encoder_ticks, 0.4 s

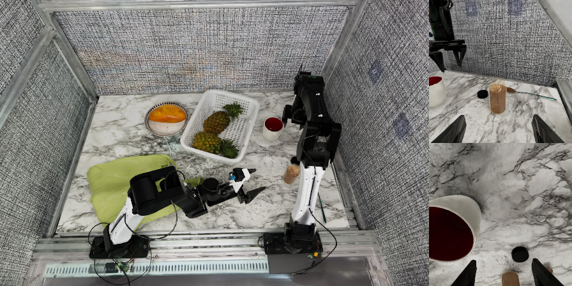R joints -8 131 123 -81 1 7, 446 -369 118, 3 -3 -100, -27 -96 2, 59. L joints -67 126 49 81 3 0, 195 -188 138, 33 -94 6, -94 -33 0, 71. Camera -183 -37 961, 55 0 -84, -2 -100 -1
1954,3537,3451,1131,2057,2126,59,1285,3481,2607,2969,2080,2045,71

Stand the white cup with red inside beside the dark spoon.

2013,3643,3649,1036,2083,2243,60,1291,3423,2556,2941,2086,2049,72
